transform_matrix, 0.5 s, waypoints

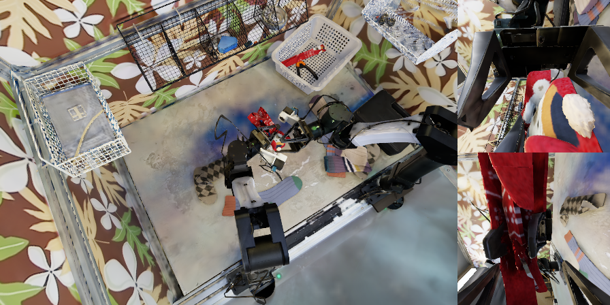R 315 26 188, 11 99 -2, -4 -1 -100, 91. L 369 15 196, 13 -99 -1, -2 1 -100, 25. Camera 207 288 856, 25 -14 -96, -50 -87 0
right matrix: 0.993 -0.042 0.111 0.315 -0.112 -0.011 0.994 0.026 -0.040 -0.999 -0.016 0.188; gripper: 0.091
left matrix: -0.991 -0.020 0.133 0.369 -0.133 0.008 -0.991 0.015 0.018 -1.000 -0.010 0.196; gripper: 0.025

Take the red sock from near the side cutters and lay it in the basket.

right matrix: 0.990 -0.021 0.142 0.324 -0.143 -0.013 0.990 0.030 -0.019 -1.000 -0.016 0.192; gripper: 0.000
left matrix: -0.991 -0.021 0.135 0.369 -0.136 0.009 -0.991 0.015 0.020 -1.000 -0.011 0.195; gripper: 0.014
